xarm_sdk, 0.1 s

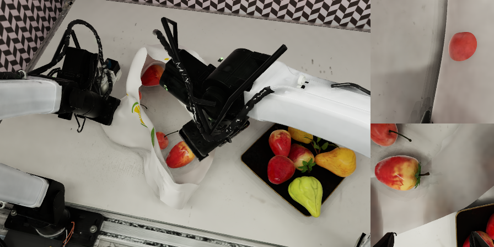R 193 4 136, 25 6 -97, 73 -67 14, 68. L 289 274 24, 48 -11 -87, -22 -98 0, 2. Camera -129 -12 690, 53 11 -84, 20 -98 -1
right.set_servo_cartesian([192.6, 3.9, 136.2, 171.5, -12.0, 48.9])
right.set_gripper_position(632)
left.set_servo_cartesian([289.4, 273.9, 23.8, 179.8, -29.5, -12.5])
left.set_gripper_position(20)

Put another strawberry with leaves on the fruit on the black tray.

right.set_servo_cartesian([208.6, 40.3, 140.1, 169.2, -15.5, 47.4])
right.set_gripper_position(627)
left.set_servo_cartesian([289.4, 274.0, 23.8, 179.8, -29.5, -12.4])
left.set_gripper_position(0)
